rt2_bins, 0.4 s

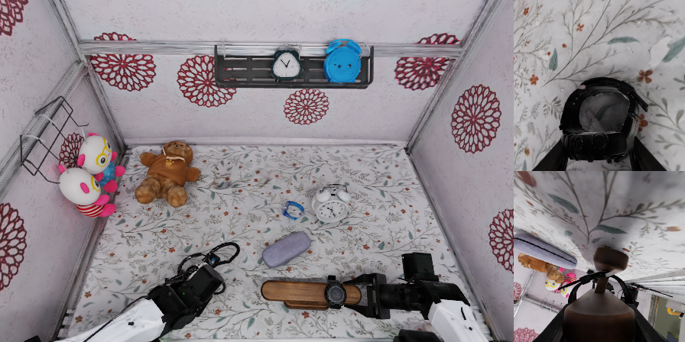R 145 -188 78, 24 75 -62, -95 6 -31, 51. L 188 229 34, 58 9 -81, -42 -82 -39, 53. Camera -113 64 882, 64 -2 -76, -1 -100 1

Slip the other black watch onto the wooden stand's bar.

0 128 128 128 128 128 128 125 124 113 144 90 142 154 116
